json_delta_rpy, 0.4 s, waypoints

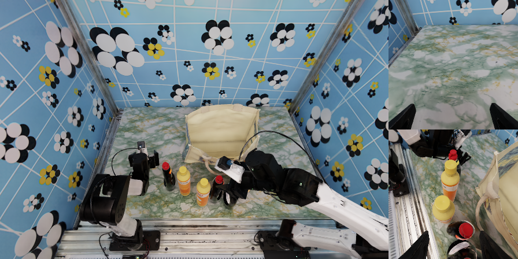R 154 -38 277, 33 68 -65, 92 -40 5, 62. L 380 314 75, 90 16 -41, 15 -99 -6, 92. Camera -112 63 898, 62 0 -79, 0 -100 0

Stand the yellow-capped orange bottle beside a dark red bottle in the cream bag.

{"right": {"position": {"x": -10.4, "y": 13.5, "z": -8.1}, "rotation": {"roll": 0.8, "pitch": 2.7, "yaw": 2.8}}}
